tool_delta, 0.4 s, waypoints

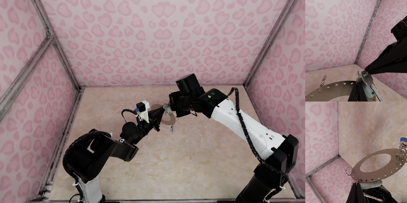R 70 610 494, -43 73 53, 22 66 -72, 1. L 35 640 489, 71 -24 66, 58 -34 -74, 2. Camera 879, -1 77 64, 100 1 0

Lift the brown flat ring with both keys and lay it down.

R517482486492500511499 L509507528502509499498
